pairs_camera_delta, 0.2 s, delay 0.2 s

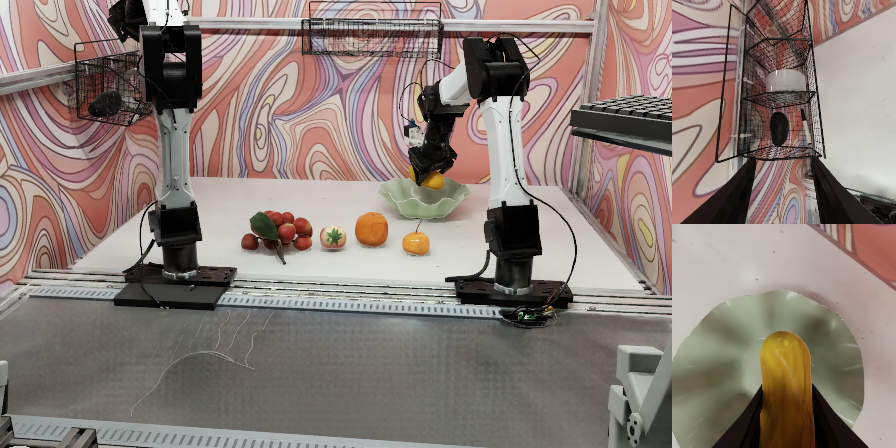R 220 -111 1573, -9 66 75, 90 -27 34, 42. L -413 -367 1323, -36 41 84, 82 57 7, 56. Camera 503, 0 -94 -33

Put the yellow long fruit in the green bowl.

R: position x=+19 y=+27 z=+17 rotation rx=+0.1 ry=+2.2 rz=+1.4 grip=-42 | L: rotation rx=+0.0 ry=+0.0 rz=+0.0 grip=+1
